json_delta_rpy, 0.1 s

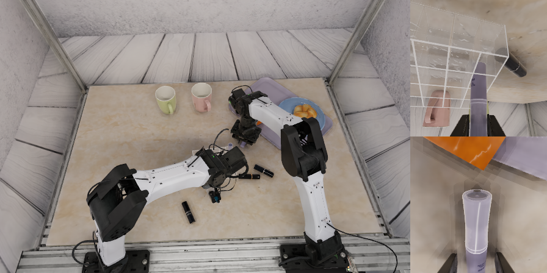R 416 -136 15, -2 -1 -100, -50 -86 2, 35. L 288 41 96, 58 23 -78, -39 92 -1, 16. Camera -83 26 873, 53 -1 -85, -3 -100 -1

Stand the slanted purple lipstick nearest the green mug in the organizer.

{"right": {"grip": 0.39}, "left": {"position": {"x": 0.0, "y": 0.1, "z": 0.4}, "grip": 0.01}}
